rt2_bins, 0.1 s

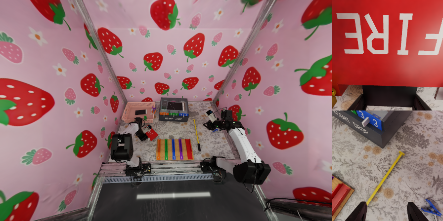R 291 -276 207, 55 32 -77, 50 -86 0, 55. L 257 299 30, 2 -7 -100, -74 -67 3, 60. Camera -119 87 893, 63 -2 -77, -3 -100 0

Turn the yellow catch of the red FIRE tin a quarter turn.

0 128 128 128 128 128 128 103 125 124 128 128 128 148 205
